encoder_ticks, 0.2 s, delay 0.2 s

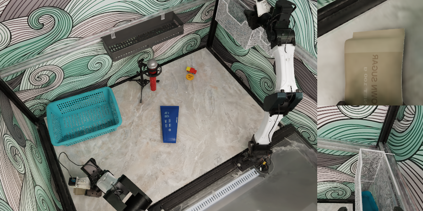R joints -29 104 130 -38 -19 -17, 467 -498 494, 97 -16 -21, -11 -97 22, 40. L joints 21 87 33 -10 -20 -35, 257 461 14, 25 45 -86, 87 -49 0, 50. Camera -146 305 1189, 46 -25 -85, -49 -87 -1
1717,3228,3523,1611,1829,1858,40,2285,3042,2420,1930,1817,1646,50

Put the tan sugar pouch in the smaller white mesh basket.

1745,3120,3288,1771,1811,1840,62,2269,2981,2461,1811,1814,1633,39
